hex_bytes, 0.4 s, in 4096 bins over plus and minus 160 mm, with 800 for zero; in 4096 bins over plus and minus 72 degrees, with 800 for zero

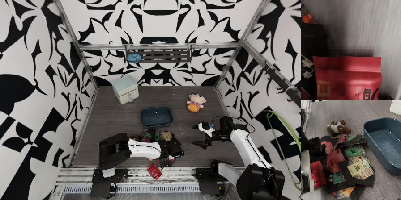R 251 698 302, -90 40 19, 20 0 98, 88. L 94 864 225, 16 97 16, 12 15 -98, 65. Camera 883, 0 78 63, 100 0 0

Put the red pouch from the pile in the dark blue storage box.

8008008008008008000008007FB8027FC8007FC5C2
